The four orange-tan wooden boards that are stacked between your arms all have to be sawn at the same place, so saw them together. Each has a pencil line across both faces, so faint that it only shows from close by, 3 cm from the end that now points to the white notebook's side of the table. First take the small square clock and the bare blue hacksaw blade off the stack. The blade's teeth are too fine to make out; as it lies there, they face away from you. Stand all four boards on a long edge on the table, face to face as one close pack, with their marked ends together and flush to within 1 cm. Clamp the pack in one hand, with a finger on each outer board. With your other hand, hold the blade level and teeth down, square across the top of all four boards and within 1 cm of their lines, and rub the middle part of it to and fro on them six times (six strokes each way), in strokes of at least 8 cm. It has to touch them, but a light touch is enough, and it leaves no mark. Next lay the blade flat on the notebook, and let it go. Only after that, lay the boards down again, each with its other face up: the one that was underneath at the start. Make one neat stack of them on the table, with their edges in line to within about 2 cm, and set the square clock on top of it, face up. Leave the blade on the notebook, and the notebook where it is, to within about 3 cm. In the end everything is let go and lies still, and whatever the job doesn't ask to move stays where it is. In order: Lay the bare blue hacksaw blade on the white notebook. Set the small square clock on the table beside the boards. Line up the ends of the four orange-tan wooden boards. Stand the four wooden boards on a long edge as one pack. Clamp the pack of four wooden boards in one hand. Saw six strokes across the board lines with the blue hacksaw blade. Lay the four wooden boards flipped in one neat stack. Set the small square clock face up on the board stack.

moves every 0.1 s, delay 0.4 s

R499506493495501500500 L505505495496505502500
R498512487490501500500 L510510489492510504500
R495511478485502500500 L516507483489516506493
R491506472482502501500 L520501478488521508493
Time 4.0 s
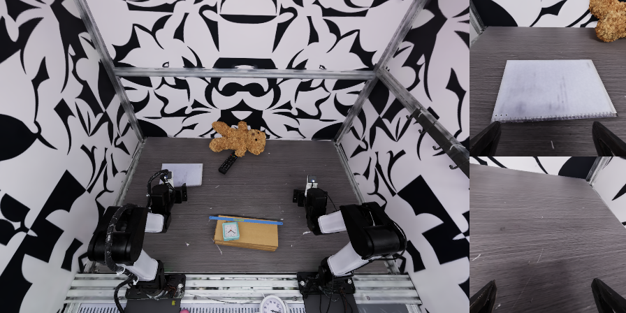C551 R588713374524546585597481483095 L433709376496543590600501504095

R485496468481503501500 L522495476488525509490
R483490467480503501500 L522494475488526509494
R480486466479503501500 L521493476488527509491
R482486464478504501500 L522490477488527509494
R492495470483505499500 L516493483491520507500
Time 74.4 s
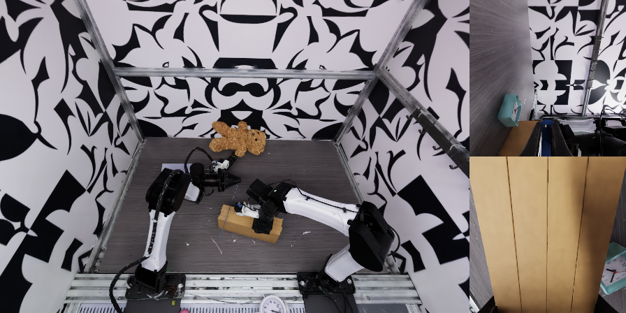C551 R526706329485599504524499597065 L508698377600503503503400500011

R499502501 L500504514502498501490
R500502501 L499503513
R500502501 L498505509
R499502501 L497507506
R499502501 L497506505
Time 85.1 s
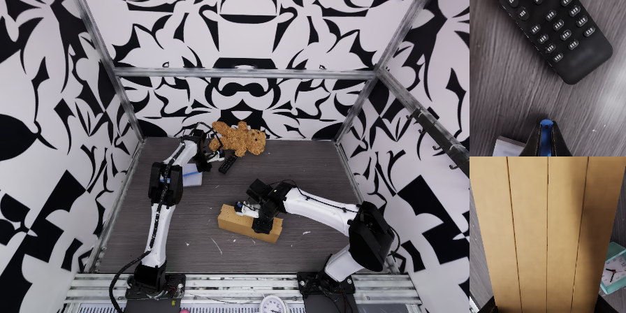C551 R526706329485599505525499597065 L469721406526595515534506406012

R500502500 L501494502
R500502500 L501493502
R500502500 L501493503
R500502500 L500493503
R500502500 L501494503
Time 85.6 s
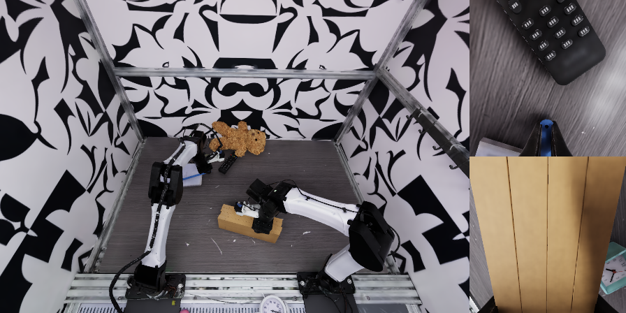C551 R526706329485599505525499597065 L469722404528595512539500408012

R500502500 L500494503
R500502500 L500495502
R500502500 L500497502
R500502500 L500499502
R500502500
R500502500
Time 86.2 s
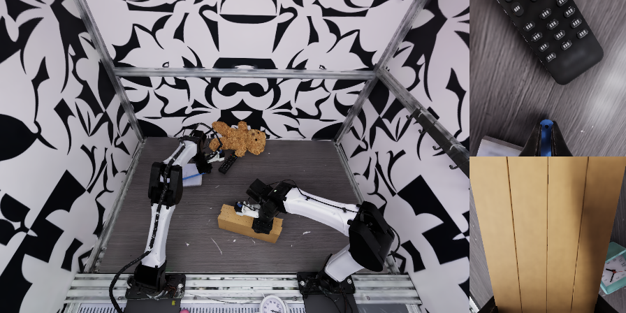C551 R526706329485599505525499597065 L469721404528595513540500408012

R500502500
R500502500 L500503501
R500502500 L500506501
R500502500 L500506501500501501534
R500502500 L500506500499500501534
R500502500 L500506499499500501526
R500502500 L499506499
R500502500 L499506499
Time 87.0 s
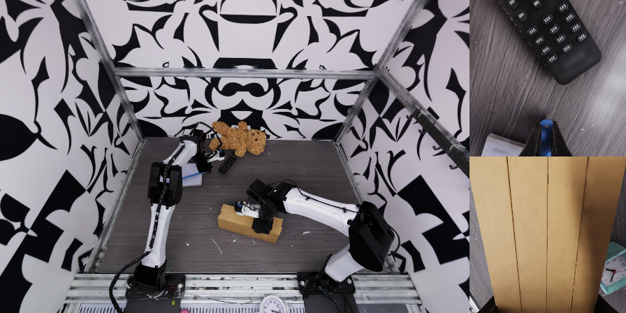C551 R526706329485599505525499597065 L470720405528595514539502408016

R500502500 L499506499
R500502500 L499506499
R500502500 L498506499
R500502500 L498506499
R500501499 L498500496497500501500
R501499499499501499490 L498495493496500501500
R495489501500502502490 L498485494497500501500
R490478503501503505490 L499477498
R484465505502506508490 L499479499500500500500
R479453508503509511490 L498484499501499500500
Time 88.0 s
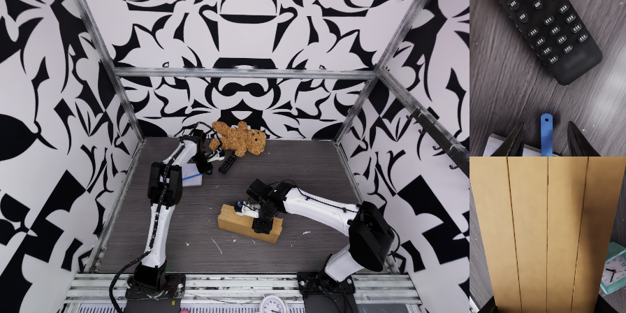C551 R526706329485599505525499597065 L470720405528595514539502408045

R473447508502513513490 L495491489499498501500
R465445506501516517490 L493486484499496501500
R459449503497520519490 L490476480501494500500
R458456499494523519490 L488467481503492500500
R457459497491524519490 L486466478504489500500
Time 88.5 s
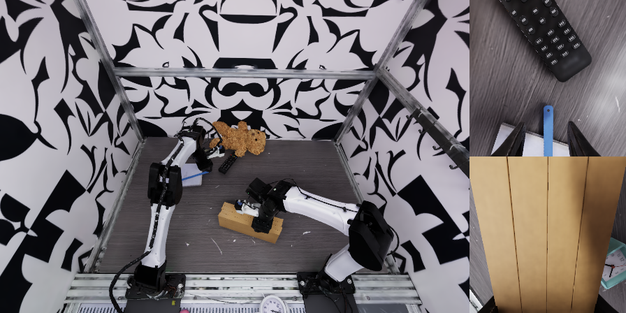C551 R526704330486599505531500595065 L470715405528595514539502408045

R455459495490524520490 L484469476504487500500
R452455497490522523490 L482477471502485501500
R448452498491520526490 L481480471501484501500
R446450500491517530490 L481483470501483501500
R444449502492514534490 L481484469501483501500
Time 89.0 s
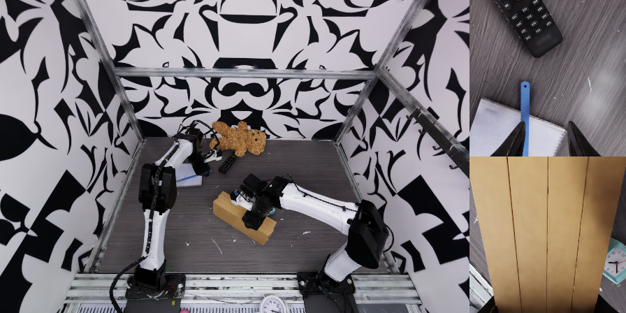C551 R519699330481598505551506586065 L467710396526596512543500410045

R444449504492512537490 L481484467500483501500
R445449505493511539490 L482484468500482501500
R448450503492510540490 L483486468500482501500
R451448502492509540490 L484488468500481502500
R451440504494508541490 L487490469500481502500
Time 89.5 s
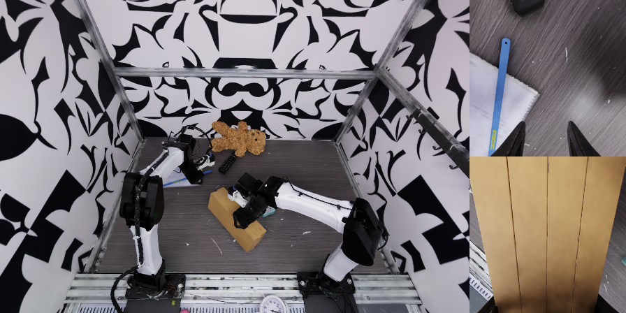C551 R509697328470595498570523567065 L460705381523596515557499418045

R455433507499505538490 L491493481500485501500
R460428508504501534490 L495495492500490501500
R464427508507498531490 L497498500500494501500
R469428507509496529490 L498500501500497501500
R472431506509495527490 L498500500
